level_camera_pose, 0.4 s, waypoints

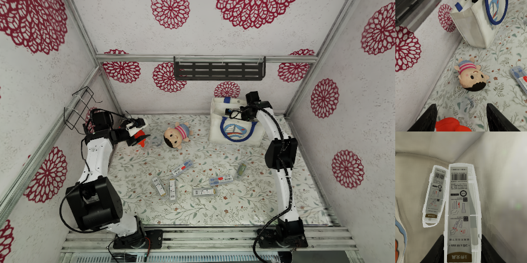R 230 758 722, -35 82 45, 15 -42 89, 40. L -241 619 525, 63 45 63, 43 47 -77, 58. Camera 886, 0 77 64, 100 0 0
R558689430465582545515458589040 L440655381563545563543547423058

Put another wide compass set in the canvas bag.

R555698430466585540514462592055
